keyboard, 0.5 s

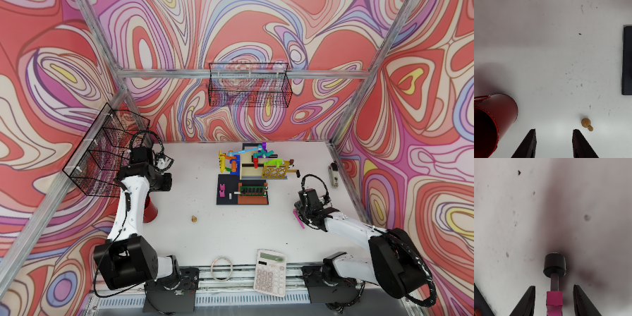R 313 855 406, 7 82 57, 50 47 -73, 34. L -291 690 426, 4 91 40, 100 -5 1, 32. Camera 890, 1 77 64, 100 -1 0

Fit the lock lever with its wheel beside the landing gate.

R> x3
